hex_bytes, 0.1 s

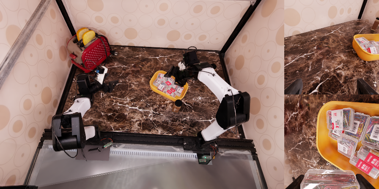R 186 762 523, -51 81 29, 76 58 -28, 68. L -163 756 519, 65 26 71, 75 -8 -66, 76. Camera 917, 2 88 48, 100 -2 0

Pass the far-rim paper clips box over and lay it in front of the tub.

7C17EB80386B7DA80763F81285A82A78E818816263
